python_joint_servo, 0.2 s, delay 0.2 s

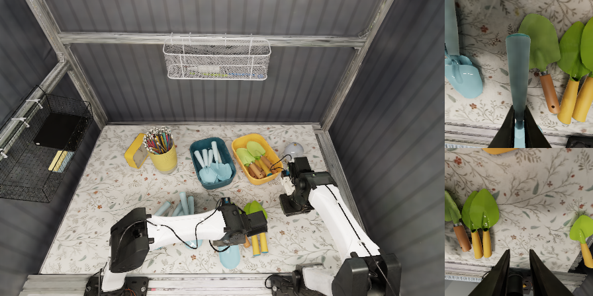R joints 5 73 58 -67 1 -3, 224 -283 120, 13 1 -99, 16 -99 1, 33. L joints -73 117 93 -65 -14 -78, 151 -59 70, 24 5 -97, 8 -100 -3, 15. Camera -106 -40 893, 62 -1 -79, -1 -100 0
right.servo_j([0.093, 1.271, 1.008, -1.176, 0.017, -0.057])
right.gripper.move(0.033)
left.servo_j([-1.275, 2.039, 1.626, -1.139, -0.251, -1.365])
left.gripper.move(0.015)

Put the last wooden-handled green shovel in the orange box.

left.servo_j([-1.272, 1.998, 1.640, -1.170, -0.255, -1.361])
left.gripper.move(0.000)
